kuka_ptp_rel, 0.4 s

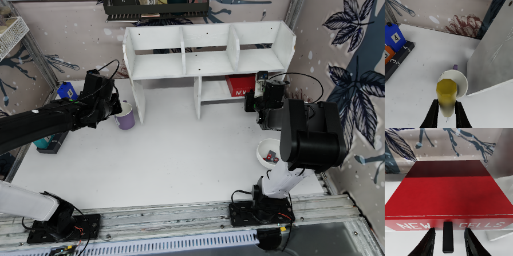R joints -11 83 35 25 -12 -3, 414 -353 138, 92 2 -39, 2 -100 -2, 37. L joints -30 77 51 -15 -29 -29, 367 186 184, 82 9 -56, 18 -98 10, 18. Camera -227 -69 712, 65 -5 -76, -8 -100 -1

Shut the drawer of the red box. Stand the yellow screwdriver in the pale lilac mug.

R: GRIP(36.2)
L: PTP_REL {A1 1.55, A2 2.55, A3 -2.39, A4 11.05, A5 2.14, A6 7.45}
L: GRIP(0.0)
